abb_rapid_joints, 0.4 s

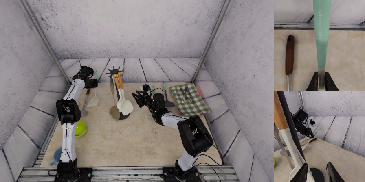R joints 23 96 48 45 -25 7, 416 -51 236, 68 73 -2, 73 -68 -12, 30. L joints -1 144 138 -51 6 -3, 620 285 106, 56 -10 -82, -2 -99 11, 11. Camera -148 -54 891, 67 0 -74, -1 -100 0
T_ROB_R: MoveAbsJ [23.2,95.7,47.8,45.2,-25.0,6.8], vmax, fine, tool0;
T_ROB_R: g_MoveTo 30.3;
T_ROB_L: MoveAbsJ [-0.6,144.3,138.2,-50.9,5.7,-2.7], vmax, fine, tool0;
T_ROB_L: g_MoveTo 10.6;

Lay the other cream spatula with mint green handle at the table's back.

T_ROB_R: MoveAbsJ [25.4,98.6,45.3,62.6,-28.2,8.8], vmax, fine, tool0;
T_ROB_R: g_MoveTo 30.6;
T_ROB_L: MoveAbsJ [-1.1,148.6,133.4,-43.5,3.6,-3.4], vmax, fine, tool0;
T_ROB_L: g_MoveTo 5.5;
